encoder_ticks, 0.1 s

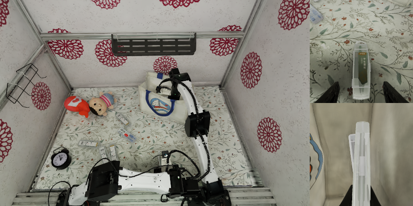R joints 12 152 160 -83 -3 -59, 539 -177 107, 27 9 -96, 92 -32 23, 19. L joints -88 129 100 -67 -43 -97, 130 -104 71, 69 9 -71, 12 -99 -1, 67. Camera -128 -56 892, 63 -1 -77, -2 -100 -1
2187,3782,3864,1101,2013,1382,19,1044,3514,3186,1289,1558,941,67

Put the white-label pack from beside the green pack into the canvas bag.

2188,3772,3806,1105,2022,1381,7,1044,3514,3186,1289,1558,941,68
